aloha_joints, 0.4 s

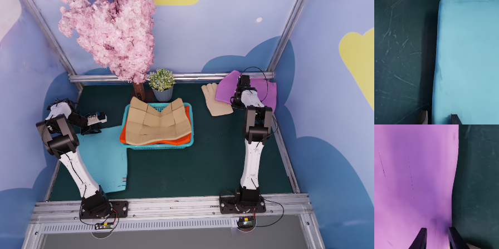R joints -6 134 109 -35 4 98, 564 -375 35, 46 -12 -88, -84 24 -48, 27. L joints 25 130 101 -67 29 103, 403 401 27, 10 -48 -87, -97 -22 1, 27. Camera -189 -40 984, 54 -3 -84, -4 -100 1
[0.436, 2.272, 1.757, -1.165, 0.502, 1.802, 0.29, -0.101, 2.346, 1.910, -0.603, 0.078, 1.716, 0.30]

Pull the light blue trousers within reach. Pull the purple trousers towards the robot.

[0.442, 2.270, 1.737, -1.143, 0.508, 1.797, 0.06, -0.104, 2.348, 1.886, -0.577, 0.082, 1.700, 0.08]
